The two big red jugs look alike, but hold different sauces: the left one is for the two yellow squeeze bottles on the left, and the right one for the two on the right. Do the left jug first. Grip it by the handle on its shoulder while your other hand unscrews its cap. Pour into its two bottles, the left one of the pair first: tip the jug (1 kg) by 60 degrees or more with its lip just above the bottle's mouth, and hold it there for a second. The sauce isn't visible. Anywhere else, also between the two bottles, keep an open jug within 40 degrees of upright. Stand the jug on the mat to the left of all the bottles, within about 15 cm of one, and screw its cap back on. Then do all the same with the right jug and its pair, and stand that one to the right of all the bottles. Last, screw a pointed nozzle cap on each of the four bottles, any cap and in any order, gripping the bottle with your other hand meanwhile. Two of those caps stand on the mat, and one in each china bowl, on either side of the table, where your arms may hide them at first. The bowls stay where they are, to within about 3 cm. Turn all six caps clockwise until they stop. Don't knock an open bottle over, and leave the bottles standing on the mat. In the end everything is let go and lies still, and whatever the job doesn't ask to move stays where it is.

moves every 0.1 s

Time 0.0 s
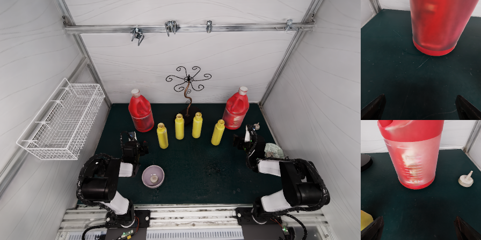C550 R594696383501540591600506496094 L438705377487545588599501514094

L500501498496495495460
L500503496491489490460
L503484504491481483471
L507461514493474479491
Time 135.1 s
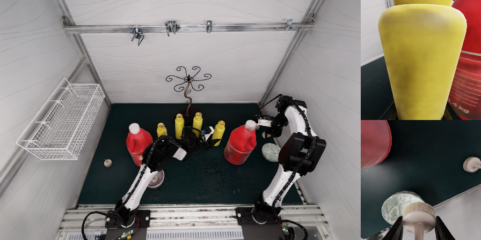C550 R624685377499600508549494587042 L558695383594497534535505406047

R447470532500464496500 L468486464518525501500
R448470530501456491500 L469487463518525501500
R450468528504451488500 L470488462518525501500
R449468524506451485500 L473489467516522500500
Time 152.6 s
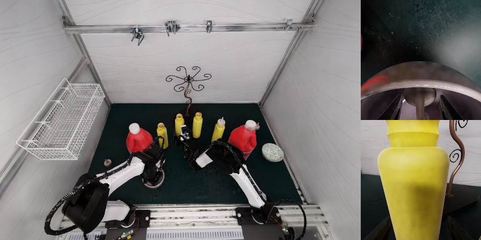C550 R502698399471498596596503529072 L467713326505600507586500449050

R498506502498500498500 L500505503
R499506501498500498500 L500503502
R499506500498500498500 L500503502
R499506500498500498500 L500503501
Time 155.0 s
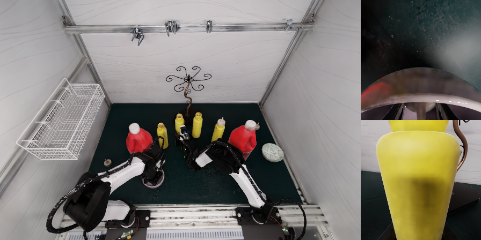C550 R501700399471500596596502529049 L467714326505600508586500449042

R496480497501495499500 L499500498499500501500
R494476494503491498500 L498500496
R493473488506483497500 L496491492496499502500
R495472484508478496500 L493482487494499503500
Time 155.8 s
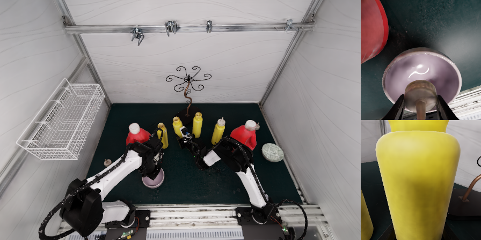C550 R501699393442506581580489559049 L468695328504600507590500457042

R496472474512471496500 L523443522506455499500
R497474473512470496500 L525454523504447498500
R498476472512470496500 L525462525503442495500
R499478472512471496500 L526463527504440493500
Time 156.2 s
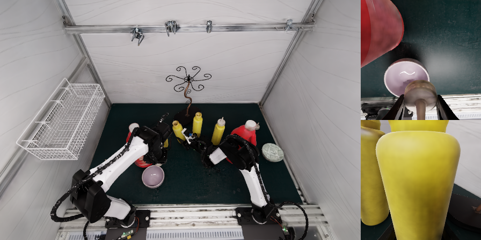C550 R502699388423507563561481577049 L478680337503599513600497501042

R501480472511472495500 L526465530504439491500
R502481472511473495500 L527465531504439489500
R503484477510477496500 L526468534504438486500
R503487480508481497500 L525469535504438485500
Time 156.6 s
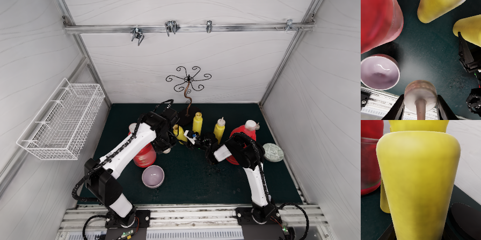C550 R503697383411508545542473587049 L487669349506598519582485554042

R503491485507487498500 L524471537504439483500
R503491490506492500500 L524473541504440482500
R502498493505495501500 L521480539504447484500
R502507495503497501500 L518486538504453486500
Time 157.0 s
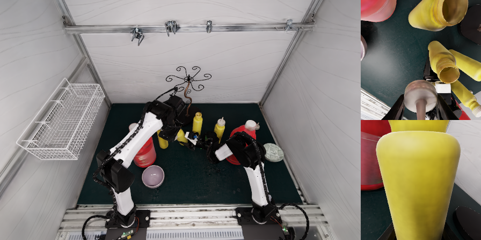C550 R503698381408509538534470589049 L495661361510596527541472587042

R502506496503498501500 L511493529503466491500
R503506497 L507496522503477494500
R503500498503499501500 L503497512503487497500
R503500498 L501496507503492498500
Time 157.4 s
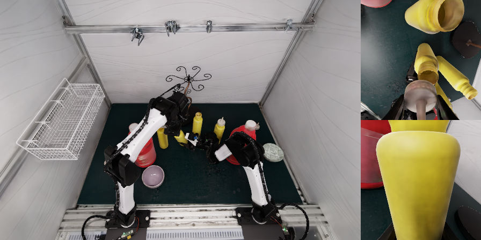C550 R503699381408509537533470589049 L498661367509595529520470593042

R503500498 L500495505503495499500
R503500498 L501495504503496499500
R502501498 L501495504503497499500
R502501498 L501495504502497499500
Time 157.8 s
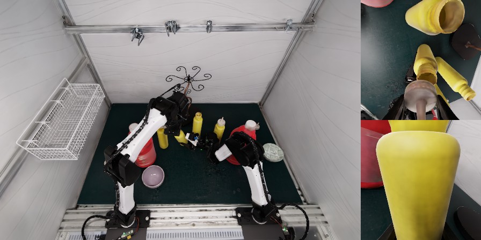C550 R503699381407508537533469589049 L498661367509595529518469593042

L501495504502498499500
L501497503
hold
L500502500
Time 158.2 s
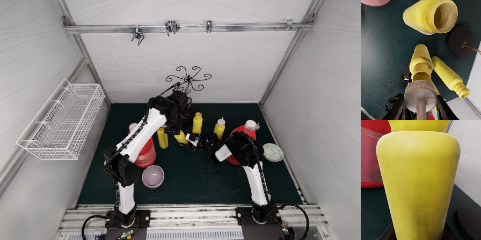C550 R504699380407507537533468589049 L498659368509594532516467593042

L501502500
L501502500
L501502500
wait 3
L504508505501501499509
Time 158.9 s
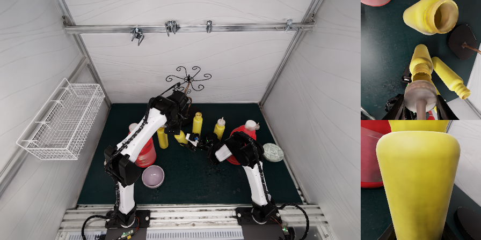C550 R504699380407507537533468589049 L498660368509595531516468593042

L507515510503501499500
L508521511
L507519510502501499500
L506514509
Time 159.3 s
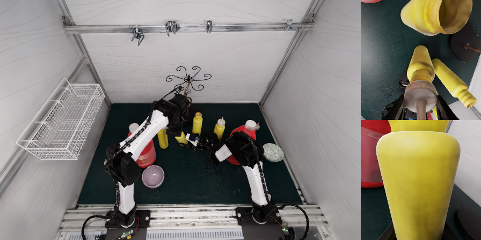C550 R504699380407507537533468589049 L499666370509594532516467593042

L505513507501501500500
L504512505501503500500
R498500498 L503513503500504502500
R498500498 L503514503502516506500
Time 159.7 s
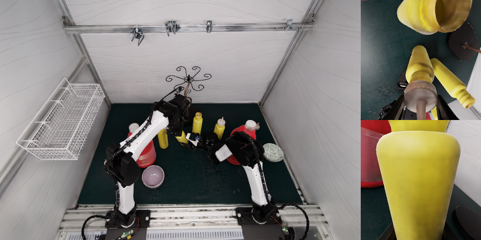C550 R504699381408507538534468589049 L500667371510594533517465592042

R498500498 L504514504504528510500
R498500498 L504514504508548517500
R499500498 L504514504512563522500
L503514503513571525500
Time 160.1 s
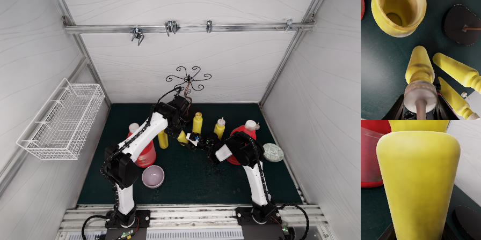C550 R504699381408507538534468589049 L500668372512592537556463574042

L502512503514574526500
L502511501514575526500
L503511500514577526500
L503511499513577526500
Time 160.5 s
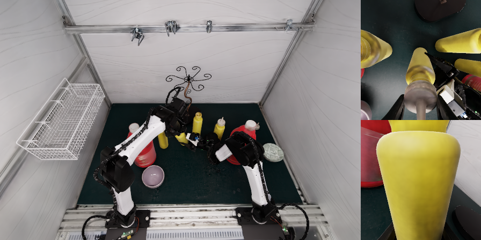C550 R504699381408507538534468589049 L500668371516590541596476515042

L503511498513577526500
L502511497512577525500
L501511497512578525500
L501511496512578525500
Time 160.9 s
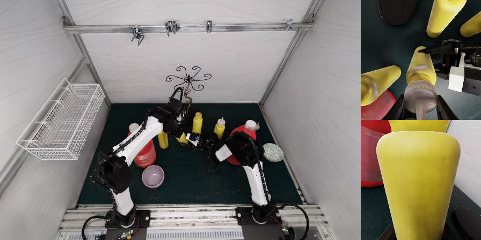C550 R504699381407507537533467588049 L499670371523590537584501446042

L500508496512577524500
L500506497513577523500
L499505497512577523500
L498505497512577524500
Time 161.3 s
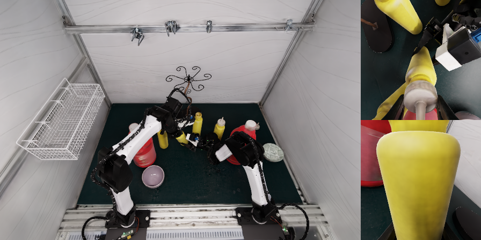C550 R504699380407507537532467588049 L499670371527591533535523409042

L497504497512576524500
L497504497512575523500
L497503497511573523500
L498503498509565520500
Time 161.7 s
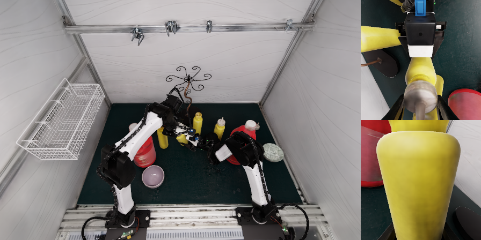C550 R504699380407507537533467589049 L499670372526593526456535417042

L498502498508557518500
L499502498505541512500
L501501497503529508500
L501502496501519505500
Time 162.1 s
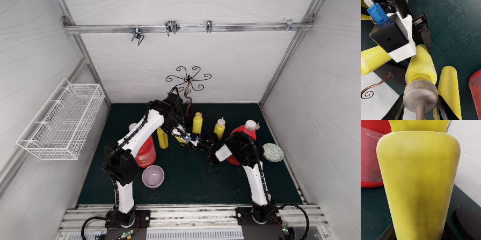C550 R504699381408507537534468589049 L499670373523594524427533441042

L501501495500512503500
L501501495499508502500
L501501495499506501500
L500501496498504501500
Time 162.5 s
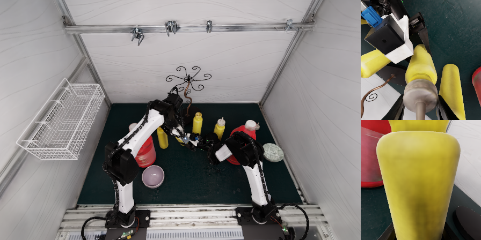C550 R504699381408507537533468589049 L499670373523594524423533445042

L500501496498504500500
L501501496498503500500
L501501496498503500500
L501501496
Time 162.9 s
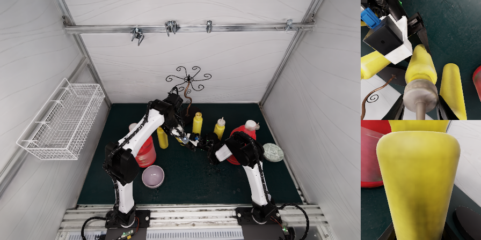C550 R504699381407507537533468589049 L499670373523595523421532447042

L501501496
L501501496
L501501496
L501501497
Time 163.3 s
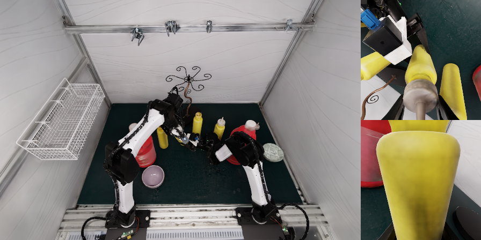C550 R504699381407507537533468589049 L499670373523595523421532447042

L501501497
L501500498
hold
hold
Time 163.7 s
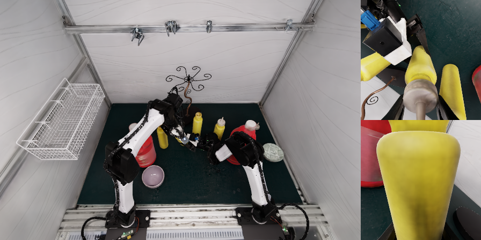C550 R504699380407507537533467589049 L499670373523595522421531448042

hold
hold
L499501498500499500514
L499501497499499500513
